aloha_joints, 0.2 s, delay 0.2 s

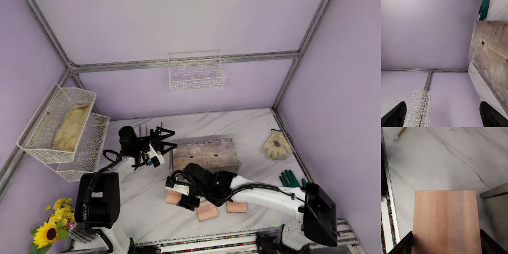R joints 58 95 70 -29 -10 -14, 192 86 146, 14 58 -80, 97 -24 -1, 72. L joints -5 107 62 47 83 87, 391 107 254, 5 -100 0, -2 0 -100, 81. Camera -50 55 882, 63 -4 -78, -8 -100 -2
[-0.082, 1.859, 1.077, 0.818, 1.440, 1.516, 0.88, 1.020, 1.659, 1.227, -0.511, -0.171, -0.238, 0.79]

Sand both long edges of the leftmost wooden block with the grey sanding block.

[-0.100, 1.852, 1.058, 0.829, 1.442, 1.517, 0.87, 0.840, 1.539, 1.333, -0.750, -0.302, -0.405, 0.34]
